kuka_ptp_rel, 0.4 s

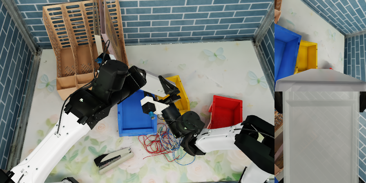R joints 53 98 37 78 25 -57, 324 9 263, 86 44 26, 12 -67 73, 69. L joints -39 74 80 -39 -5 -63, 308 72 325, 70 -45 -55, 12 -69 72, 69. Camera -138 77 979, 52 -1 -85, -4 -100 -1

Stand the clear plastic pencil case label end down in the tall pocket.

R: PTP_REL {A1 0.03, A2 0.22, A3 0.07, A4 0.45, A5 0.44, A6 -0.27}
R: GRIP(88.4)
L: PTP_REL {A1 0.17, A2 0.16, A3 0.18, A4 -0.05, A5 -0.02, A6 -0.27}
L: GRIP(27.7)
